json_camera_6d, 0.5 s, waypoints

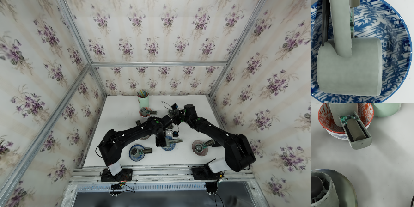R 123 97 865, -66 -5 75, 63 -58 51, 49. L 55 259 788, 25 63 74, 0 76 -65, 77. Camera 896, 1 -65 -76
{"right": {"position": [0.123, 0.097, 0.865], "rotation": [-0.411, -0.812, -0.414, 0.633, -0.581, 0.512], "gripper": 0.049}, "left": {"position": [0.055, 0.259, 0.788], "rotation": [0.967, -0.164, -0.194, -0.001, 0.760, -0.650], "gripper": 0.077}}

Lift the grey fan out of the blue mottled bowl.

{"right": {"position": [0.123, 0.097, 0.865], "rotation": [-0.410, -0.812, -0.415, 0.633, -0.581, 0.512], "gripper": 0.050}, "left": {"position": [0.074, 0.279, 0.829], "rotation": [0.959, -0.186, -0.216, 0.015, 0.789, -0.614], "gripper": 0.078}}
